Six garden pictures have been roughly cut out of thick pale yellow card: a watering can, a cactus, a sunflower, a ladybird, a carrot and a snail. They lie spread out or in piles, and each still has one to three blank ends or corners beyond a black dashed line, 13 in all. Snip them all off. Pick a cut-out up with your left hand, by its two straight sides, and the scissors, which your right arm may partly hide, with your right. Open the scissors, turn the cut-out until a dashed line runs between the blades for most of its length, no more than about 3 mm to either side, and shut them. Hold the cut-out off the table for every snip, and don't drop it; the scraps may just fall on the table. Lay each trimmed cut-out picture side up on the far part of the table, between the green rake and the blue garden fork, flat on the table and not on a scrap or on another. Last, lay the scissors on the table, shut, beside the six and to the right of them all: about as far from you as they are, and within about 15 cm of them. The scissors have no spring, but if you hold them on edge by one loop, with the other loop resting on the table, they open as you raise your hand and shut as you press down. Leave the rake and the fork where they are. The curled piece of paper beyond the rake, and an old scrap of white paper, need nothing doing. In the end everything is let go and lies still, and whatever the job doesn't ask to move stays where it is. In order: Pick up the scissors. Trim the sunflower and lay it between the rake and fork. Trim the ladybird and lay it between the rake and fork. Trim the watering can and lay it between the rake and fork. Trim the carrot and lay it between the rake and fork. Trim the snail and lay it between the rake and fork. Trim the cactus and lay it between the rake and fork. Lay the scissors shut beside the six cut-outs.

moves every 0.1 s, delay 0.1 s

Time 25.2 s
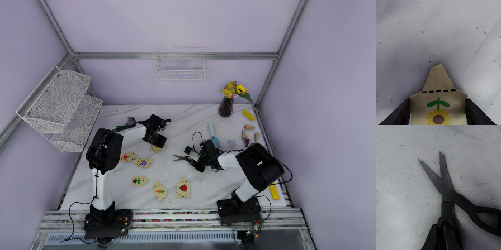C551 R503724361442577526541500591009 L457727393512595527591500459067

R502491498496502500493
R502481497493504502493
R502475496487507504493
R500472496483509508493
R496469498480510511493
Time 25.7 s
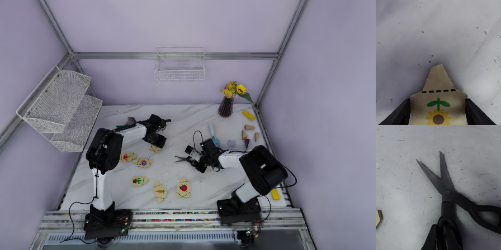C551 R506722359446581521546507589009 L457727393512595527591500459067

R493467497479510513493
R491467496478510515493
R492467495478510515493
R492467494478510516493 L501494500
R492468493478510516493 L501488500
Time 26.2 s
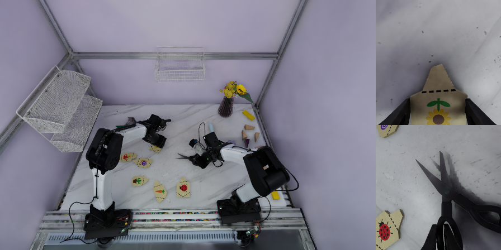C551 R508717358443581508558534574009 L457727393512595527591500459067

R491469493478510516493 L500479500
R491469494478511516493 L501470501
R491470495478511516493 L503463499
R491471496478511516493 L503458496502501499490
R491473497480509515493 L511464483505505498490
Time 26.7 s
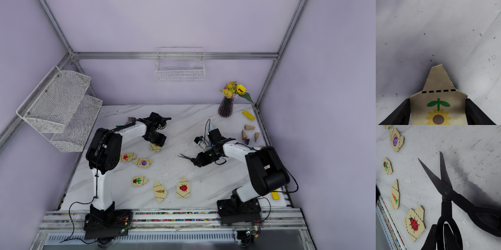C551 R509712355435576495564558549009 L457723393511596525591500459067

R491474499482508515493 L519472472508509497490
R491476500485507514493 L524481466509511497490
R491477501487507514493 L529489465510512496490
R491478501487507514493 L529489470512512495490
R491479502487507514493 L529488471514512494490
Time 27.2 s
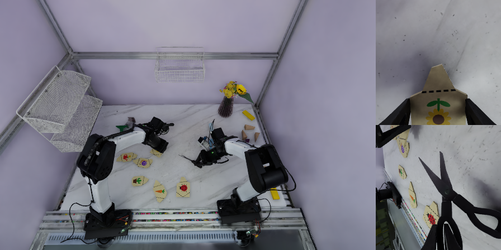C551 R509709354428568487564572526008 L462719380516595527586500449067

R492480503491505512493 L523484484513509494490
R492481503492505512493 L523483488513508494490
R493482503492505512493 L522484491512507494490
R493483503492505512493 L520487487511507494490
R494484502492504511493 L519487487510507495490
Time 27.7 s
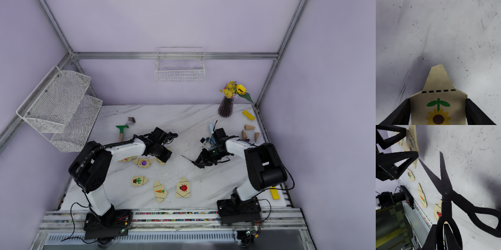C551 R509708353423562484561579509008 L469719369524592532579501439067

R493485501494503510493 L516485492509505495490
R494486501494503510493 L514485495509504496490
R494486501494503510493 L512485496508503496490
R495487501493504510493 L510487495508503496490
R495488500493504510493 L509487496507503497490
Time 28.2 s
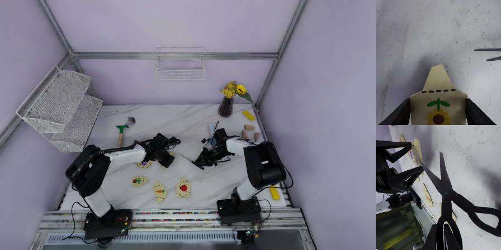C551 R509707353420558483559581499008 L474719364528589534575501434067

R496488499493504510493 L509487496507503497490
R495488500493503510493 L510487496507503497490
R495488501496502510493 L508487497507502497490
R495488502498501509493 L506487500506501497490
R495488502500501508493 L504486503506500497490
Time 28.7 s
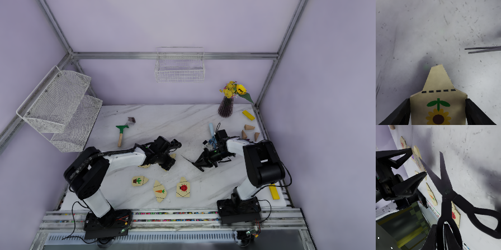C551 R510707352418554481556582489008 L476720362531588535573502432067

R495488503500501508493 L504487503506500497490
R495488503501500508493 L503487503505500498490
R495489504502500507493 L503487503505500498490
R496491503502500506493 L503489502504500498490
R497493503503500504493 L503493501503500499490
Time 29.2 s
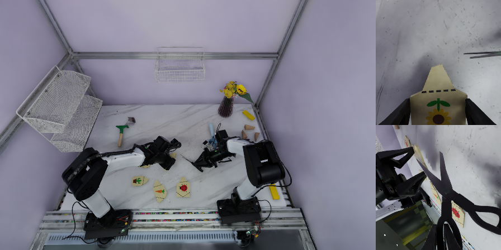C551 R509706352415550481552584486008 L476717362532587538573503432067

R499496503 L501498500
R500498502
L499502500
hold
hold
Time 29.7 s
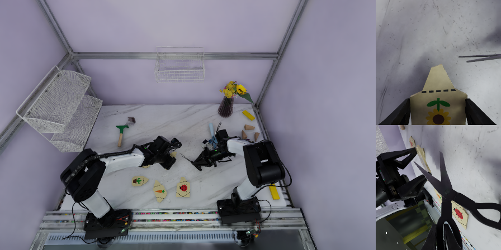C551 R508704353414547481550586487008 L477716363533586540573504432067

hold
hold
hold
hold
R503502501497496497493 L508501502
R505503503495493496493 L517501505501498500490
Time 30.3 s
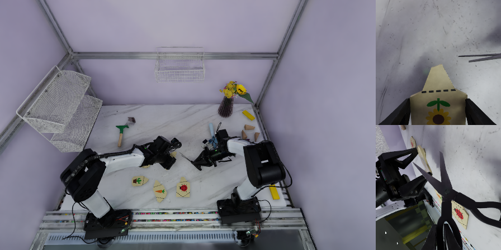C551 R508704353414547482550586488008 L477716363532586540573504432067

R504503504495493496493 L526501505
R503503501496495497493 L529499506
R503503495497497497493 L525497506501497500490
R503503496497498497493 L519497504501496500490
R502504498497499497493 L514499501500496501490
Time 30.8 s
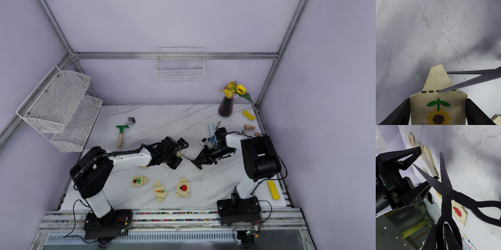C551 R509704354415547476551585489008 L486716363533585541573505432067

R502504499498499497493 L510502498499497501490
R501503500498499498493 L508503498498498502490
R501502501 L508503498
L509502498
L509502498
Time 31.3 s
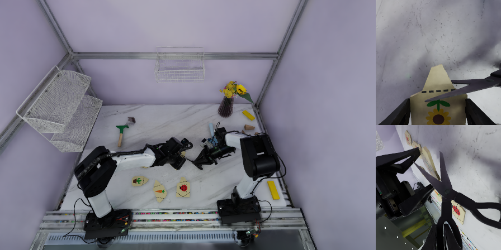C551 R509704354416549474553584488008 L490716363532585542574506433067

L506502498
L503502500
L501502501
L501502501
L501502501
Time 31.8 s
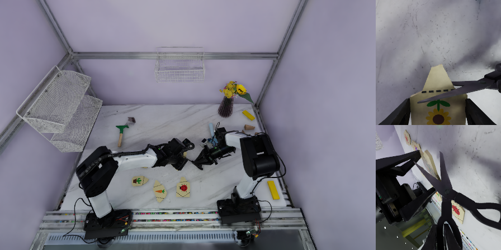C551 R509705354417549474553584488008 L491716362532585542574506433067

L501502501
L501502501
hold
hold
hold
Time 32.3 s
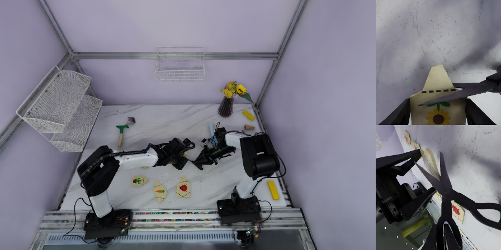C551 R509705354417549474553584488008 L492716362530586542574506433067

hold
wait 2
R501503499505500506493
R502507499509499511493
R502510497512498517493
R501511495514497520493
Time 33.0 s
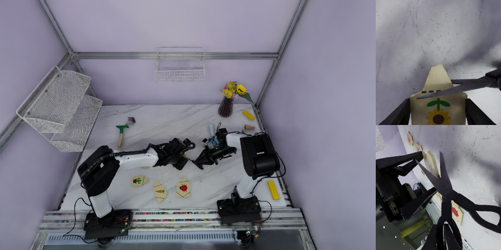C551 R510706354414546476549587491008 L491716362530586541574506433067

R500509495516496521493
R501509495518496521493 L502498500
R500513497515496513493 L502497500
R499518497511497506493 L503497500
R499522497509497499493 L503498499
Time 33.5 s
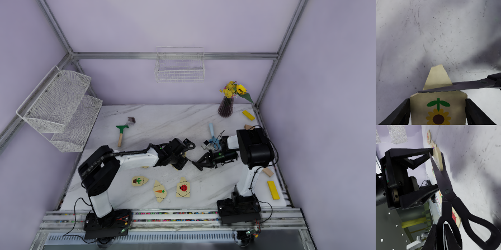C551 R511708353406528479528596502008 L491717362528586542575508434067

R499528497509496496493 L503498499
R499522497509496496493 L503499498
R500513497507497496493 L504498498
R501505499507499497493 L501501494
R501493497503500501493 L499500497
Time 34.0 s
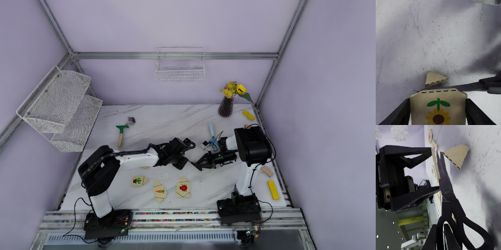C551 R510711354406527479526596508008 L492716362531586542574506433067

R501489496498501498493 L496500501
R501486495494501493493 L495500502
R500485495489502486493 L486501504
R500486496485503481493 L476502505
R499488496483503480493 L464503509
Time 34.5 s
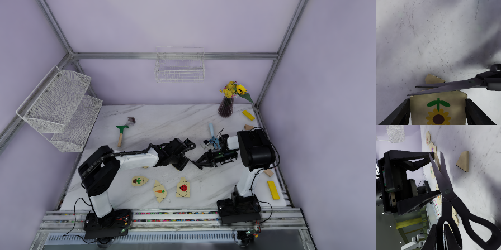C551 R511708354408533479533594506008 L492716361531586540574505433067

R499491495482504479493 L457503516
R500494493483504482493 L465500517
R501497493487503487493 L478497526503507500490
R502499493492502492493 L489494533502514501490
R501499494495501495493 L495493534502516502490
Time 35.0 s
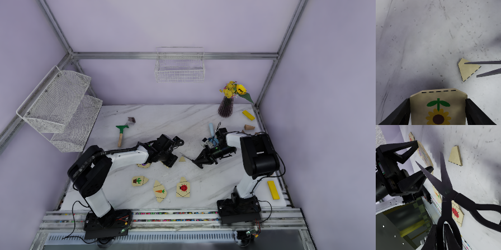C551 R510705355415547476550586491008 L477717367529587540574506433067

R500499495497500497493 L500493539501519504490
R500498496 L503499536499523507490
R499497497 L502505523498519506490
R499497497 L503506522497520507490
R499497498 L504506521496522508490
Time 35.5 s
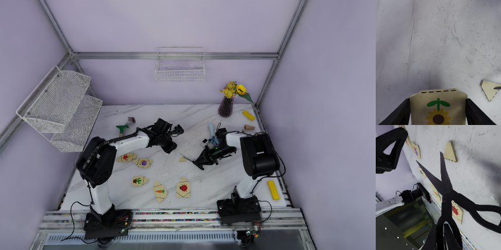C551 R510705354417549475553584487008 L478712384535586538560511421067

R500498500 L515503525496524508490
L519502523496525508490
L519507504495520508490
L517511490494514507490
L515516477494508505490
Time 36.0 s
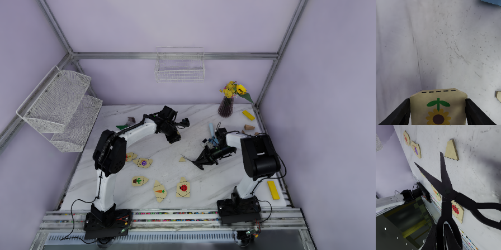C551 R510705353417549475553584487008 L485708395537588530539515409067

L519516474495506504490
L524515472496503502490
L525516470496501502490
L519516475497499502490
L517512479498498502490
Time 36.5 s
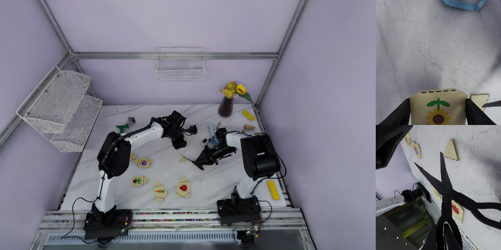C551 R510705353417549475553584487008 L495710384537590523530512405067

L513509484499497501490
L512507486500496501490
L507507490500497501490
L506505491501497500490
L505503493
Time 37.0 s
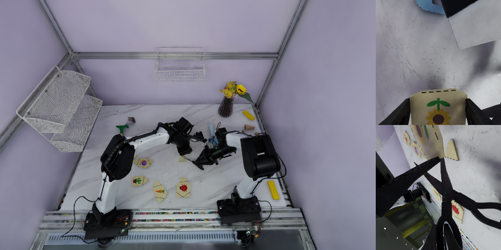C551 R510705353417549475553584488008 L501713377535591522530511405067

L505502493
L506498494
L505496497
L503496497
L503496496
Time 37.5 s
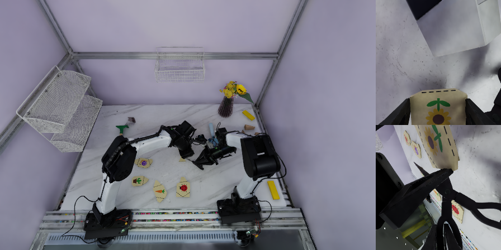C551 R510705353417549475553584488008 L503715374534591522531511405067

L504496495
L504496495
L502497497
L500497499
L499497500
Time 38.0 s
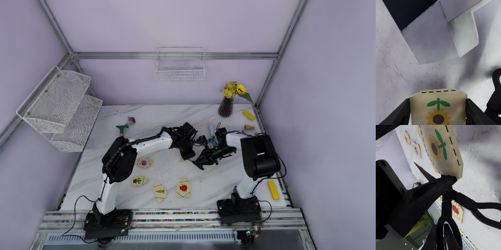C551 R510705353417549475553584488008 L505715372535591522531511406067

L498497500
L499497500
L499497500
L500498500
hold
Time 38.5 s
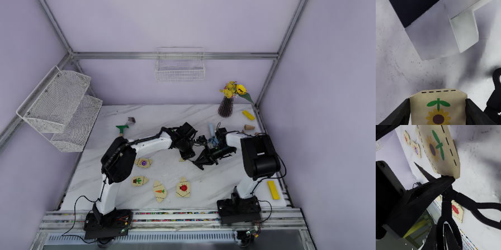C551 R510705353417549475553584488008 L504714372535591523532512406067

hold
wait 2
R501503499504500506493
R502507499509499512493
R502510497512498517493
R502511496513498519493
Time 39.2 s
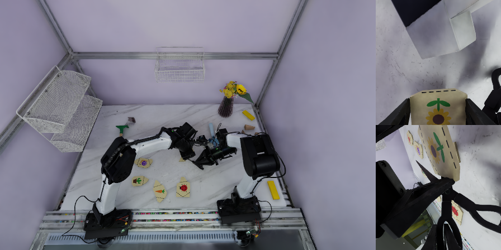C551 R511706353414546476549587491008 L505714372535591524532512406067

R501508496515497521493
R502508497517497521493
R501513497514497514493
R500517497511498506493
R499522497509497499493
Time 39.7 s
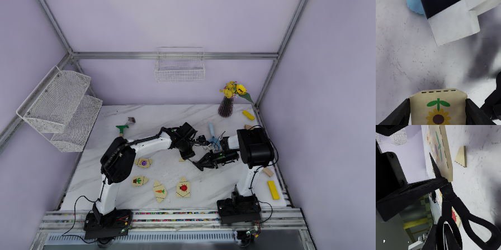C551 R512708353406527480528596500008 L504713372534591525533513406067

R499528497509496495493 L502502499
R499523498508496495493 L502503499
R499517498509496495493 L503504498
R499509497510496496493 L503504498
R499502497510497499493 L503503498
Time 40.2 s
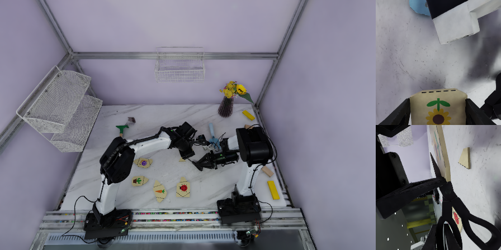C551 R512708353404522481523597499008 L504713373534591525532514406067

R500500497506497494493 L503503498
R500498496503497489493 L503503498
R499495497498498483493 L500503501497493498490
R498492497492500480493 L496503504497486498490
R499491499486502477493 L490504509498479499490
R501491498482504476493 L486504511499475500490
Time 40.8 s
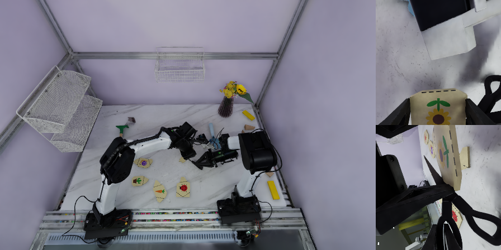C551 R511706353409535479536593501008 L506712372538590523539508408067

R502496496484504481493 L483505512500473501490
R503499493488503487493 L481504513500472502490
R504502493492502492493 L481502513501471502490
R503500494495501495493 L481500514501471502490
R502499496498501497493 L480500514502470502490
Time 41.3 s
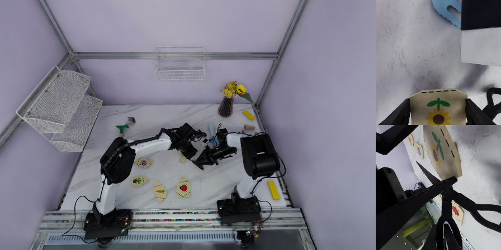C551 R511705354415547476550586489008 L505713373535589528563500423067

R501499497 L479500514502470502490
R500498498 L479500514502470502490
R500499498 L479499514501470502490
R500500498 L479499514501470503490
L479499513501470503490
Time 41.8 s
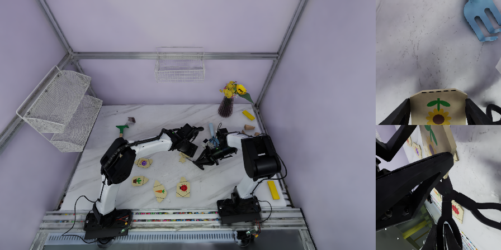C551 R511705353416548476552584487008 L503713375528589535585494447067

L480500513501470504490
L479502512501470504490
L478503512500470505490
L477502511500470505490
L481502507501475506490
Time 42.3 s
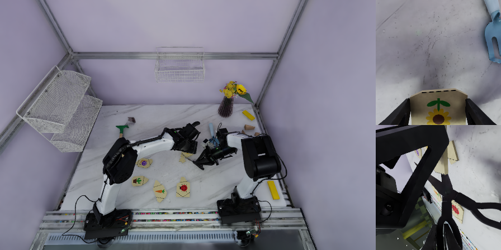C551 R511705353416549476552584487008 L503712378521590539597487477067

L484502503502482507490
L486503499502487508490
L485503502503491509490
L485502503504493509490
L485501503504495510490
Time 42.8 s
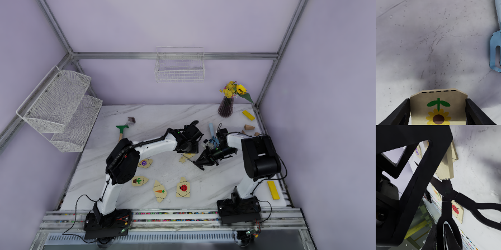C551 R511705353416548476552584487008 L504713376516590540599485494067

L487501502504496510490
L487501503504496510490
L485501505504497509490
L482502508504497510490
L481501509504497510490
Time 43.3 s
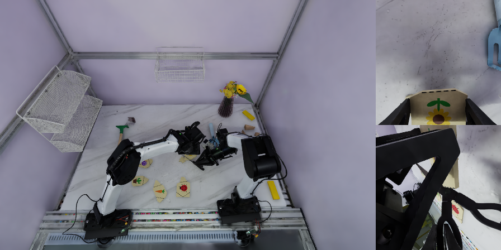C551 R511705353416548476552584487008 L505713374516590540599485495067

L481502509504497510490
L482501509505497510490
L484501508504497509490
L487500507504498507490
L491499506503498504490
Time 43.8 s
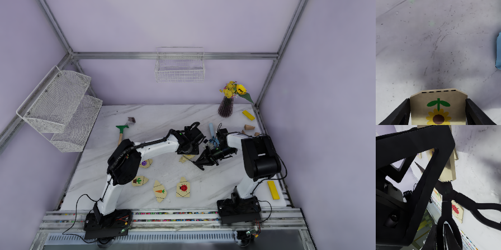C551 R511705353416548476552584487008 L503713375510591541599490497067

L495499504502499502490
L497499502
hold
hold
hold
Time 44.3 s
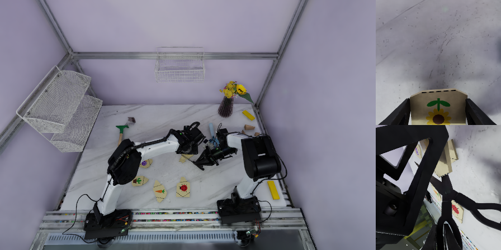C551 R511705353416548476552584487008 L501713376507590543600494497067

R501503500504499506493
R502506499508498512493
R503509499511498517493
R503510502513498520493
R503509503515498521493
R502507504517498523493
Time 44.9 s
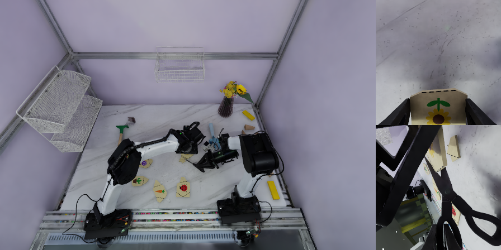C551 R512708351411538477540591496008 L501713376507590543600494498067

R501512504514498515493 L502500498
R500516504510499507493 L502500498
R501519504507499500493 L503499498
R501523504504499497493 L503499499
R501516504502499497493 L503498500
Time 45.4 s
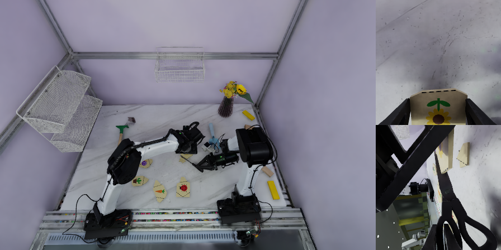C551 R512711351406527479525596508008 L500714376506590543600494498067

R501505503500500499493 L502498500
R501497502501501500493 L502498500
R501490502501501502493 L502498500
R501487502497502497493 L501498500
R502486501493502493493 L501498500
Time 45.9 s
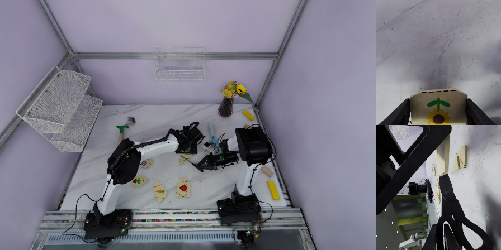C551 R512711352406526480525596510008 L500714376507590543600494498067

R501487501487503486493 L495496509
R500490500482504481493 L488495517
R500491501480504479493 L479494527
R501492502481505479493 L472493535
R502495502482505481493 L470492537
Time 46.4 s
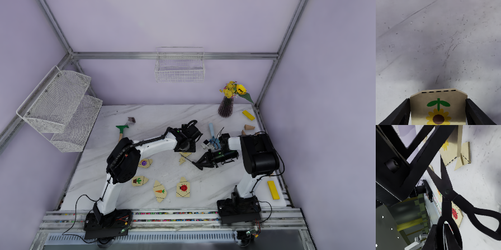C551 R511705352410538478539592501008 L497714380507590542600494498067

R502498500486505486493 L470492533
R503500501490504490493 L470492529501503499490
R503501502493503494493 L468493528501503499490
R502500503496502496493 L476493519501503500490
R502499504497501497493 L473494516500503500490
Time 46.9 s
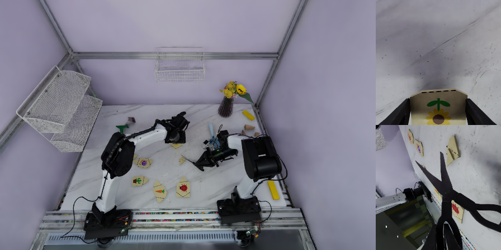C551 R511705351414546476550586489008 L483714393506591542600493500067

R501499504498501497493 L470495515499503501490
R501499503 L464495516498502501490
L469495514
L467495513498501501490
L467496512497502502490
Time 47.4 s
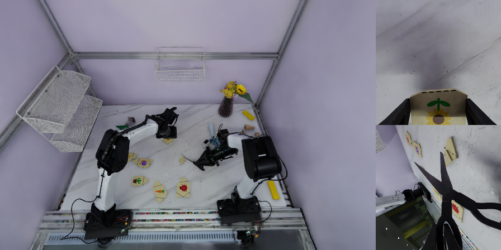C551 R511705352416548476552585487008 L471714400505591540600494501067

L462496514497502502490
L469495511497502501490
L468494514498501501490
L469494515498502501490
L464496517497502502490
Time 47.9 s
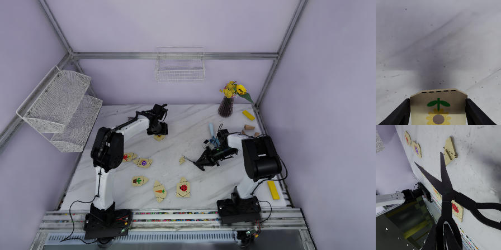C551 R512705352416548476552584486008 L458714405503593537600496502067

L471499513497502502490
L468504513495501502490
L467511512494502503490
L462513514493502503490
L469513509493502502490
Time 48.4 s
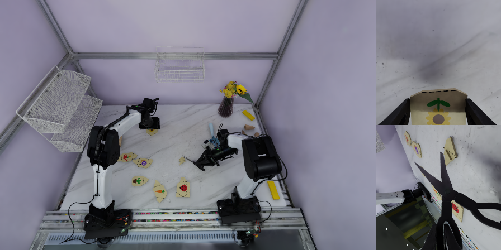C551 R512705352416548476552584486008 L445710412502593537600496503067

L467512510493501502490
L468511510493502502490
L471511510494502502490
L471518508493502501490
L471523506492503500490
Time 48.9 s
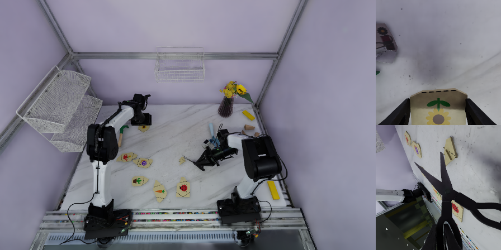C551 R512705352416548476552584486008 L432711419500594534600498504067

L480522503493503499490
L488526499494503499490
L496527496495503498490
L499529496496503498490
L499530496496502498490
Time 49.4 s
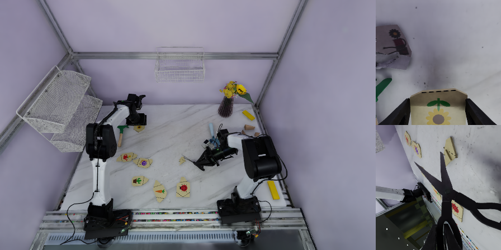C551 R512705352416548476552584486008 L425716420501595531600498503067

L500529497497502499490
L499526499497501499490
L498525499
L498522499
L498522498
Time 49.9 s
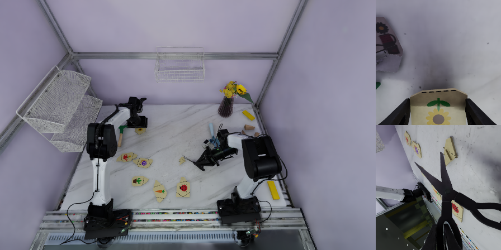C551 R512705352416548476552584486008 L426720420503595530600497502067

L498523498497500501490
L498523498498500502490
L499522497498499503490
L498519497498499503490
L498515499498498503490
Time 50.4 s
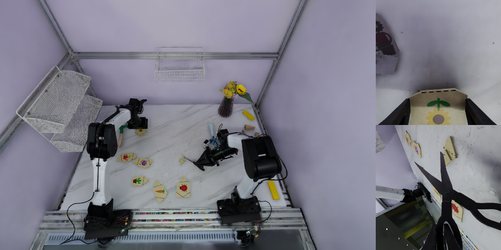C551 R512705352416548476552584486008 L426723420502595531600497502067

L499514499498499503519
L500514498497499502519
L500514498497499502517
L500514498497499501500
L500511498
